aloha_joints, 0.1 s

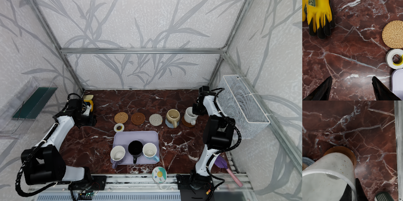R joints -10 110 91 -59 4 3, 400 -387 108, 19 -10 -98, -24 -97 5, 7. L joints 9 81 61 -45 3 8, 327 343 131, 41 0 -91, 0 -100 0, 70. Camera -117 -56 883, 64 0 -77, 0 -100 0
[0.160, 1.414, 1.066, -0.794, 0.061, 0.144, 0.75, -0.172, 1.913, 1.586, -1.037, 0.063, 0.048, 0.08]

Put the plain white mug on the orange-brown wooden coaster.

[0.160, 1.414, 1.066, -0.794, 0.061, 0.144, 0.75, -0.180, 1.932, 1.580, -1.031, 0.049, 0.051, 0.00]
